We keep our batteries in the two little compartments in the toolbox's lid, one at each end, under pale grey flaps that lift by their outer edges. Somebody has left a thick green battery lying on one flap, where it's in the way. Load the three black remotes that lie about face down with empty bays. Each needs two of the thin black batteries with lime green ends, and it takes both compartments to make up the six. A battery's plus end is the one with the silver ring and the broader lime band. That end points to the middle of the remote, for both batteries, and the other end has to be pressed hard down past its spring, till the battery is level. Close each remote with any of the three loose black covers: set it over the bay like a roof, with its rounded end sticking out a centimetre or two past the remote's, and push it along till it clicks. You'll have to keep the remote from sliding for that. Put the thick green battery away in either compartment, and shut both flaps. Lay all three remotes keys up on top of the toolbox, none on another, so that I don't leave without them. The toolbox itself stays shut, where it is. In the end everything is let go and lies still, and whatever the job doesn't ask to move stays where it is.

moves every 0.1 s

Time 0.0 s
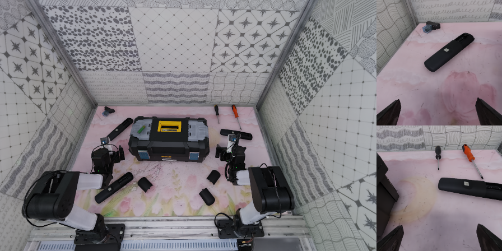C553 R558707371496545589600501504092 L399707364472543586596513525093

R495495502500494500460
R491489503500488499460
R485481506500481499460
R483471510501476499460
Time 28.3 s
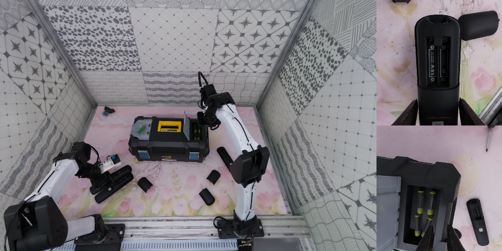C553 R523672378488596527599508515016 L414706319531595509559489420049

R476501511502506497500 L532490500507500500490
R484504507502507497500 L530490502507497500490
R491504506502508496500 L531491502506495501490
R490504509503508496500 L540491501507497501490
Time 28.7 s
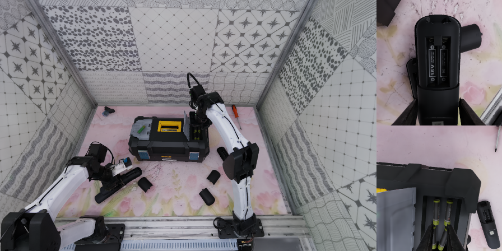C553 R515675380491596526599507510016 L427706318529595511554493416049

R490503509503506497500 L530491502506496500490
R495501505503504497500 L529491504506493500490
R501497504503503498500 L532491505506492500490
R503494503504503498500 L540491504506494500490
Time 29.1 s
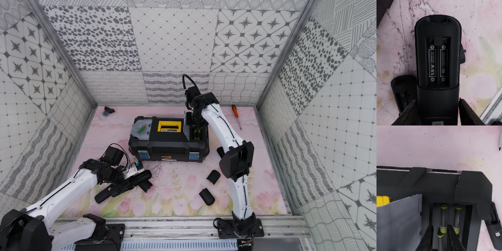C553 R513677381492596526600506507016 L438707316527596512552496415049

R503493503504502498500 L531491505506493498490
R503494503504502498500 L530493506505491498490
R503494503503501498500 L534493506505490498490
R502494503503501498500 L541495504504491499490
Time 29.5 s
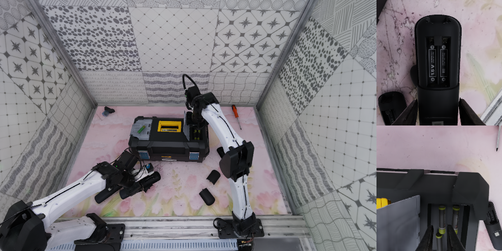C553 R514677381494596527600505506016 L449709314524596513552499415049

R501494501 L533492507504491498490
R500494501 L535488511505490496490
R499495501 L541484513507489495490
R499495501 L549485511507490495490
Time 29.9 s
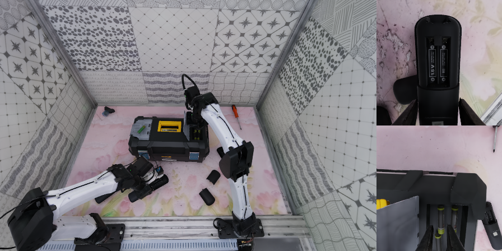C553 R514677382495596528600503506016 L459711312521597514555500416049

R500495501 L541485511506491494490
R500497500 L539486512505489494490
L542486511505488494490
L550488509505489494490
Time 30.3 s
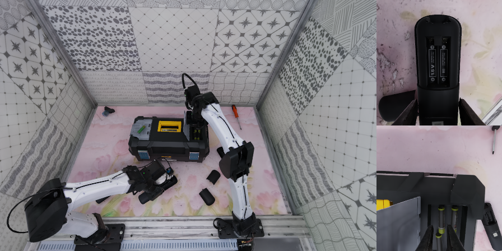C553 R514676382495595530600504506016 L471713311520597516558501419049

L543487508504491494490
L541488509504489494490
L542490509504488494490
L547493507504489494490
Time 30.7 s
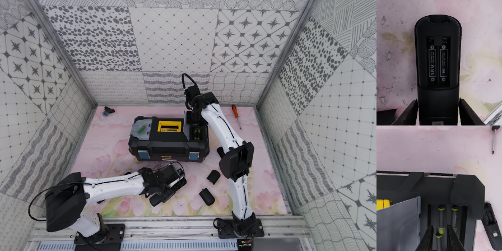C553 R514676382495595529600504506016 L482715310519597517562502422049

L541492507504490494490
L533494509504489494490
L528495510504489494490
L525497510503490495490
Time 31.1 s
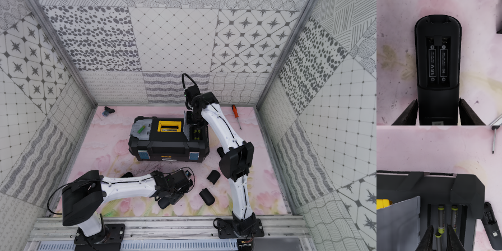C553 R514676382495596529600503506016 L490719309517597519567502426049

L524496510503492495490
L522493510504493494490
L518491511504494494490
L514493511503495495490
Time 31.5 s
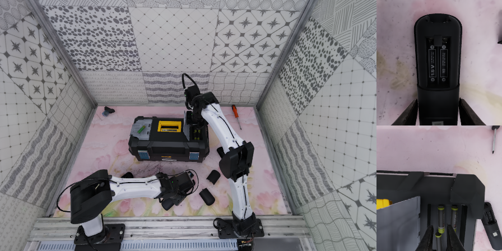C553 R514676382495596529600503506016 L493722309517596520570502428049

L511495511503495495490
L509496511503496496490
L508498511502496496490
L508500511502496496490
L508500511503496496490
L509500510503496496490
L509500510503496496490
L508500511502496496490
L508500511502496496490
L508500511503496496490
L509500510503496496490
L509500510502496496490
L508500511502496496490
L508500511502496496490
L509500510502496496490
L509500510503497496490
L509500510502496496490
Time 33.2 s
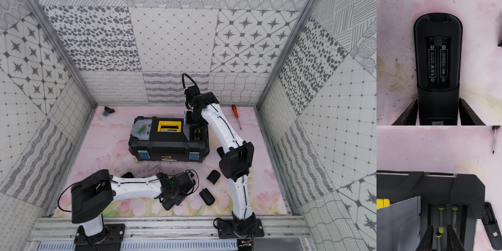C553 R514676382495596529600504506016 L494722309518596521570502429049

R502507500 L508500510502496496514
R503515501 L508500510502496496514
R503519502 L508499510502497497511
R500519505 L504494507502497498500
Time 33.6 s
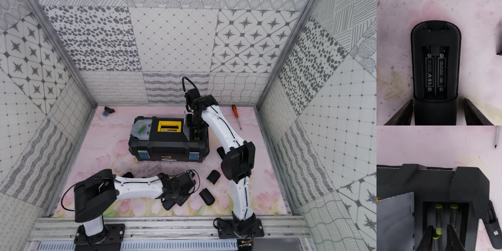C553 R514680380496596527600503506016 L496724310520595522571501430061

R498515508503501501500 L501494505
R498510508503501502500 L500494504
R499505508503501502500 L501480502
R499501507503500501500 L502465499500501500500
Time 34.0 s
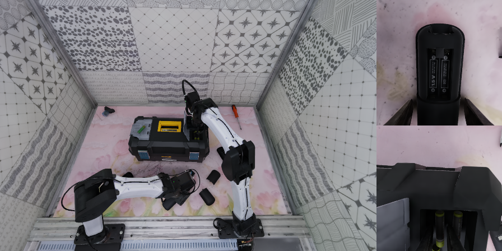C553 R514684380495596527600503506016 L496723311519595523572502431061

R500500506 L492457501503501496500
R501500505 L479453502506501493500
R501501504 L475463501506501494500
R501501503 L466479502506502495500
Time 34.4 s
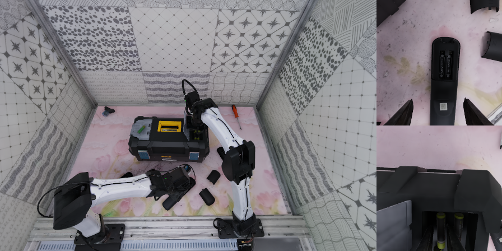C553 R514683381495596529600504506016 L493710313527592528574499433061

R501501503 L461493502507503496500
R502501502 L454498502507504496500
R501500502500501500484 L458493505509504493508
R501501501500500500484 L464489507510505490508
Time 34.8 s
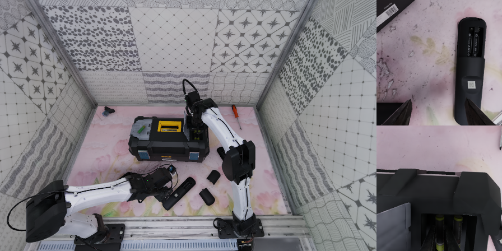C553 R514684382494595529600504505009 L476710313528590533575501434067

R501501500500500500491 L466490506510506490505
R500500500500500500491 L466490505510507490500
R500501500500500500491 L467489504510508490500
L467489503510508490500
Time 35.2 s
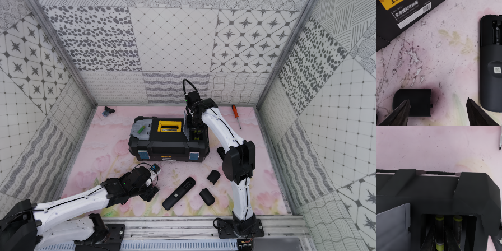C553 R514684382494595529600504505009 L461708316534584542576502435069

L468489501509509491500
L472491500508509492500
L478493497507510493500
L483496494505511495500
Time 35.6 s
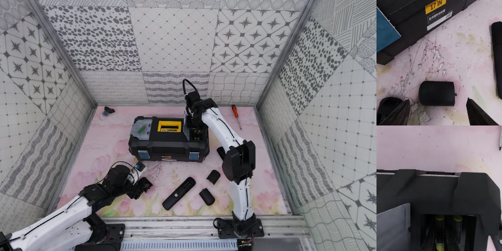C553 R514684382494595529600504505009 L449705319540576551577501437069

L491499491503511497500
L494500491503511497500
L496501491502510497500
L495500492502509497500
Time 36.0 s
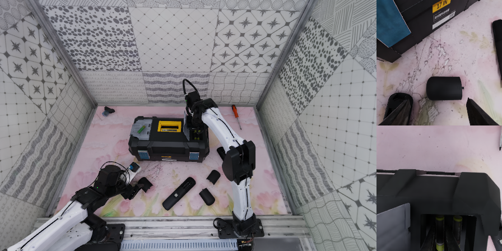C553 R514684382494595530600504505009 L444705319543574551576501435069

L497499492502508497500
L499500492502509497500
L498501492502508497500
L498501493502508498500
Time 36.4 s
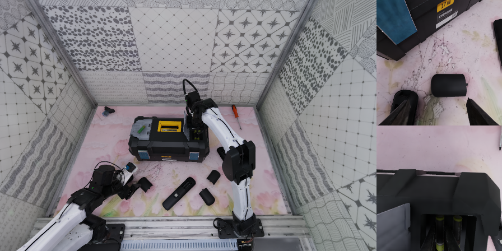C553 R514684382494595530600504505009 L441705319544573552575501434069

L500500492502508498500
L504499492502508498500
L506500492501507498500
L506501493501506498500
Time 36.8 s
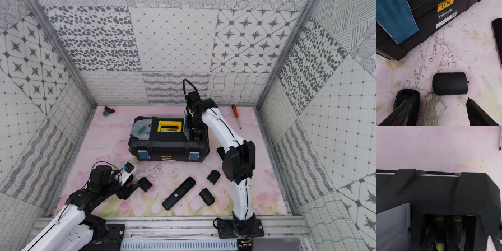C553 R514684382494595530600504505009 L440704319546572552574502433069

L506501493501506498500
L506501494501506498500
L505499495501505498500
L503499497500503499500
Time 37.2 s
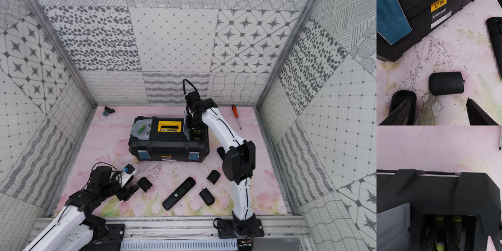C553 R514684382494595530600504505009 L442704318549571550571501430069

hold
hold
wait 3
R499492498
R498484496
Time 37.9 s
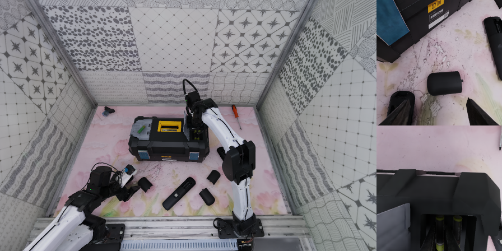C553 R514683382494595529600504505009 L442704317550571550570501429069

R498476494
R498470495
R503468483499502501491
R508469470497504502491
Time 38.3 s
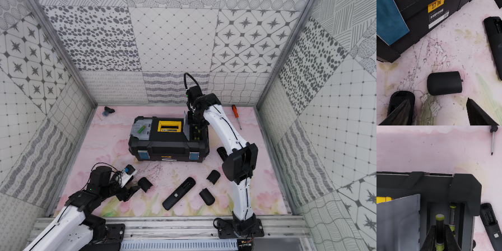C553 R515674380493595531600505505009 L442704317550571550570501429069

R512479458496505503491
R514479451498506505491
R514482450500506506491
R505485471502504506491
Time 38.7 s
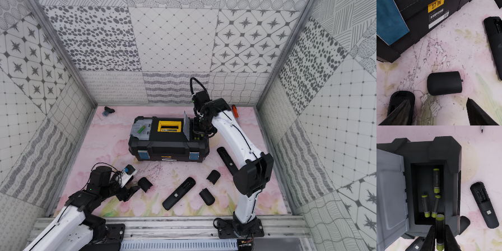C553 R522669365493596528600507499009 L442704317550571550570501429069

R501492474502505505491
R500499472502505505491
R503504461501506504491
R500495472502505504491
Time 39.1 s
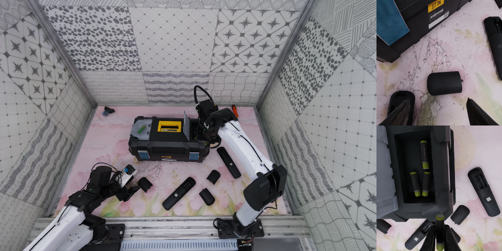C553 R525671354493596527599509494009 L442704317550571550570501429069

R494495476505508503491
R489504475504511501491
R488513465502513499491
R483515470503517497491
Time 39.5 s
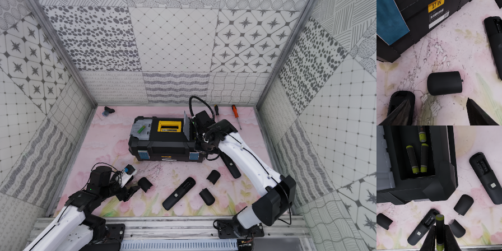C553 R522673343494596529599509488009 L442704317549571550570501429069

R480515477506520496491
R480516484506521495491
R482521485506522494491
R484525486506523493491
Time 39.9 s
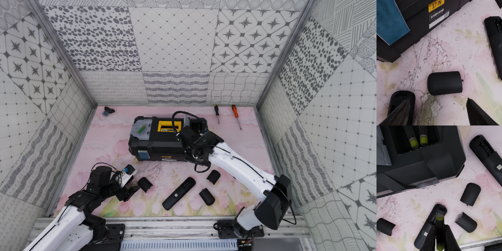C553 R514679335503595532596506473009 L442704317549571550570501429069

R484530486505522493491
R486532485506522493491
R487532484507522494491
R487533483507522494491
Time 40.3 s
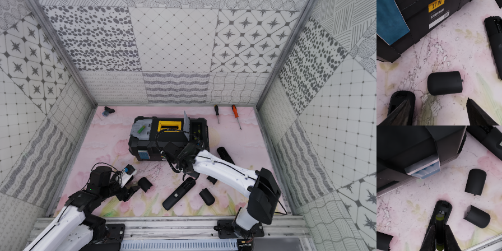C553 R508690328514593533590502457009 L442704317549571550570501429069

R489535484507521494491
R492533487507520494491
R495529489507518494491
R496523492507515495491
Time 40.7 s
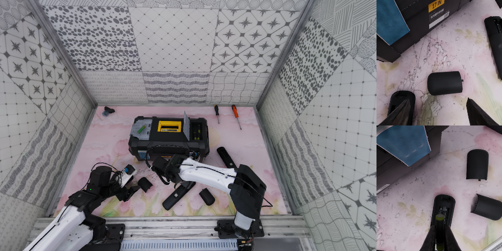C553 R504700323523591533582500443009 L442704317549571550570501429069

R499516495506511496491
R502514497505509495491
R503512498504507495491
R503513498503506494491
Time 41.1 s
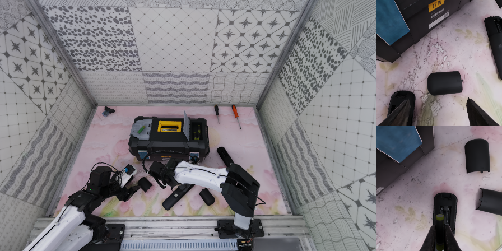C553 R503705322526590534576502435009 L442704317549571550570501429069

R503512497503504494491
R503511497503504494491
R503511497503503494491
R504511497502503494491
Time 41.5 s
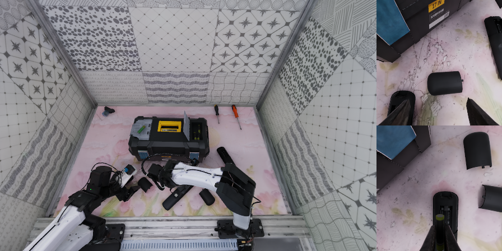C553 R503708321528590533573502432009 L442704317549571550570501429069

R505510498502502494491
R505506498502501494491
R504504498502500494491
R505502498501500494491
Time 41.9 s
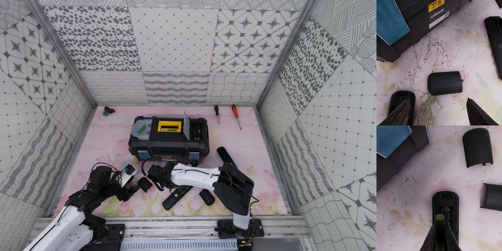C553 R503709321529590533572503430009 L442704317549571550570501429069

R505502498501500494491
R505502498501499494491
R505502498501499493491
R505501498501499494491
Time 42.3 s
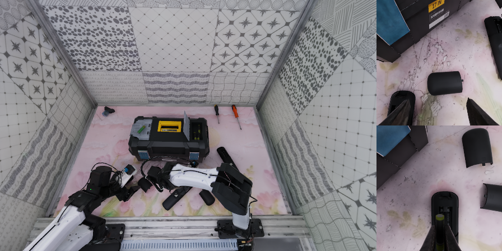C553 R503711321531589534572501431009 L442704317549571550570501429069

R505499499500500496491
R503497501
R501497501
R499497501
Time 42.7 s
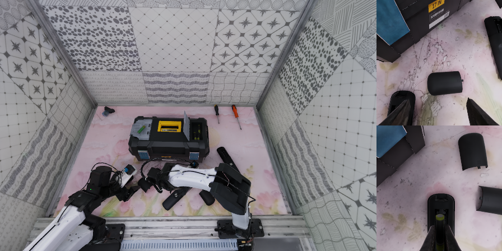C553 R504710320534588534572499431009 L442704317549571550570501429069

R498498501
R499499501
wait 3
R500506502
R500512503499501501491
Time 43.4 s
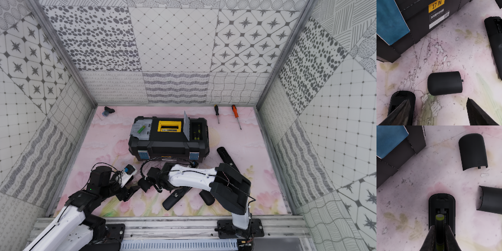C553 R504710321534588534572500431009 L442704317549571550570501429069

R500518502
R501523502499501501491
R499522497
R495518494
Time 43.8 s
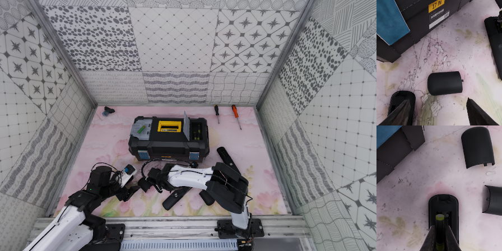C553 R504714321534588534571500430009 L442704317549571550570501429069

R495513494
R497509495
R498507495
R499507495
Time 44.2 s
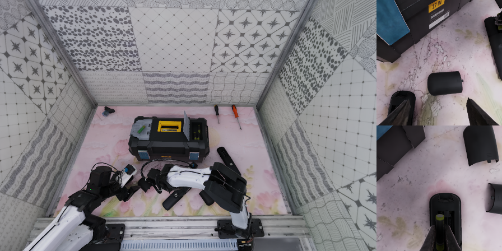C553 R503716321534588534571500430009 L442704317549571550570501429069

R499507495
R499507495
R500506495498499501514
R500505496498500500512
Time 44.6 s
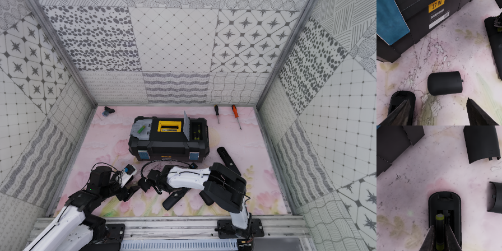C553 R503717320533588534571500430015 L442704317549571550570501429069

R500502497499500501510
R499500499
hold
hold
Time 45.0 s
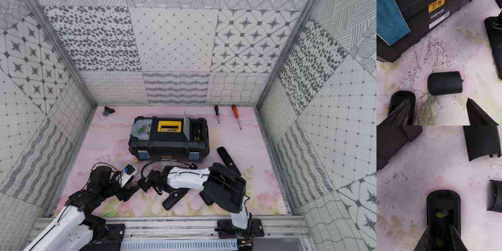C553 R503718320533588533571500430020 L442704317549571550570501429069

R500490500
R500481500
R500481500
R499482501
R501485504498500504500
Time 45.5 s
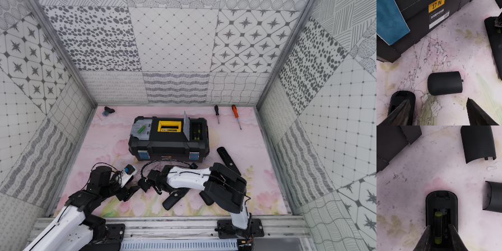C553 R504716319534588533571498430020 L442704317549571550570501429069

R503488507496500507500
R504489509494500508500
R505492509495500508500
R504495507495500508500
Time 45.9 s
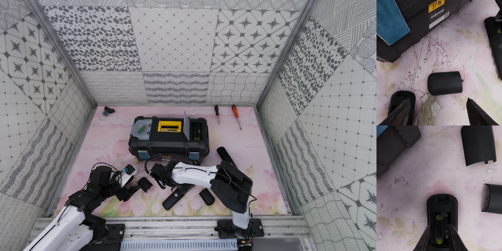C553 R505714321529592527570499429020 L442704317549571550570501429069

R504497506494499508500
R503496507493499510500
R502495508495499509500
R499494505497498507500
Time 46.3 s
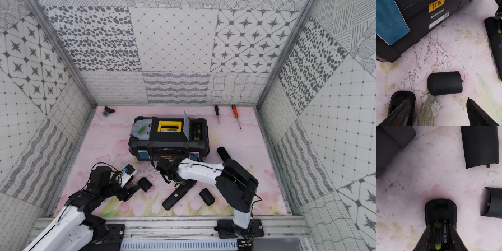C553 R507715323524595521570498428020 L442704317549571550570501429069

R497494503499498505500
R497494503500498504500
R498494503501499503500
R499494503
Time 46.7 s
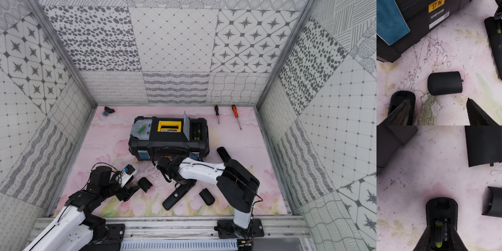C553 R506715323521596520571499430020 L442704317549571550570501429069

R499494503
R500496502
R501499502
hold
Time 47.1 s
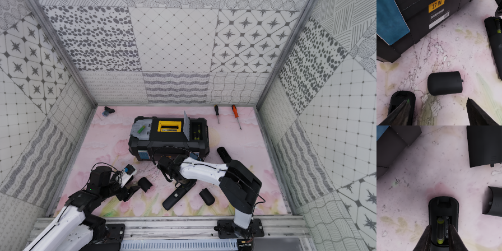C553 R506713323520596521571501430020 L442704317549571550570501429069

hold
hold
hold
hold
R500500500500500500486
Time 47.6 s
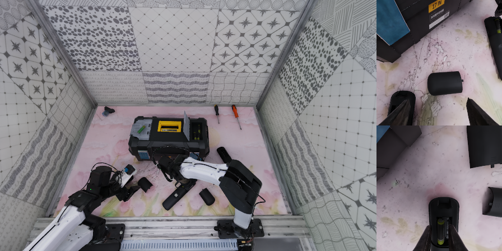C553 R506714323520596521571501430016 L442704317549571550570501429069

R500500500500500500486
R500500500500500500494
hold
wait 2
R500506498
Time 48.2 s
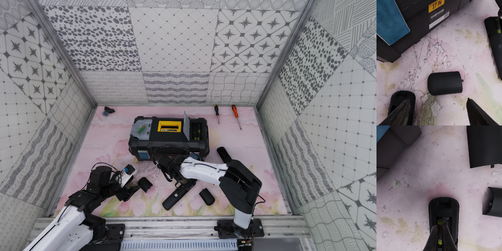C553 R506714323520596521571501430003 L442704317549571550570501429069

R499513497500499499500
R499515497
R498514499
R499520496497500500500
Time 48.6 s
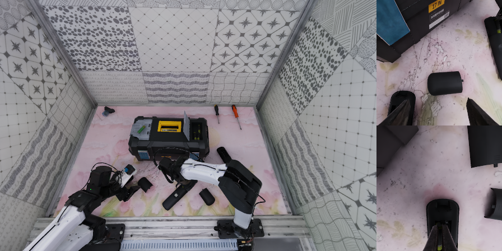C553 R507716323519596521571501430003 L442704317549571550570501429069

R500527492493501499500
R500531488491501498500
R500535484489500498500
R501533485489500497500
